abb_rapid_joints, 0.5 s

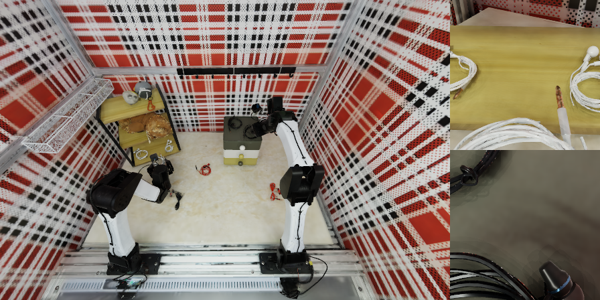R joints 4 124 130 -59 -16 -21, 545 -226 232, 56 31 -77, 48 -88 0, 31. L joints -13 117 38 63 -39 -10, 457 304 71, 87 44 -22, 44 -90 -1, 66. Camera -51 -69 794, 64 0 -77, -1 -100 -1
T_ROB_R: MoveAbsJ [3.7,123.6,129.6,-58.9,-16.3,-20.9], vmax, fine, tool0;
T_ROB_R: g_MoveTo 30.6;
T_ROB_L: MoveAbsJ [-12.9,116.5,37.8,62.9,-38.5,-9.8], vmax, fine, tool0;
T_ROB_L: g_MoveTo 65.9;

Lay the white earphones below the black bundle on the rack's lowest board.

T_ROB_R: MoveAbsJ [3.6,123.9,130.1,-59.6,-16.2,-20.9], vmax, fine, tool0;
T_ROB_R: g_MoveTo 42.2;
T_ROB_L: MoveAbsJ [-12.9,116.5,37.6,62.7,-38.2,-9.7], vmax, fine, tool0;
T_ROB_L: g_MoveTo 25.5;
